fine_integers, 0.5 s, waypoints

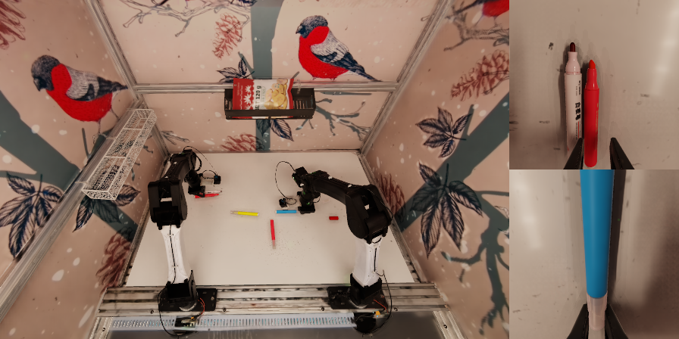R 348 -162 14, 0 0 -100, 100 1 0, 14. L 437 314 39, 0 -17 -99, -99 -13 2, 23. Camera -118 64 881, 64 0 -77, -1 -100 0
34817,-16233,1352,-22134,-22264,27,1418,43673,31421,3873,22611,-19825,1688,2343

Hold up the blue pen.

34974,-16230,1545,-22111,-22300,20,3402,43771,31430,3877,22628,-19847,1732,2266
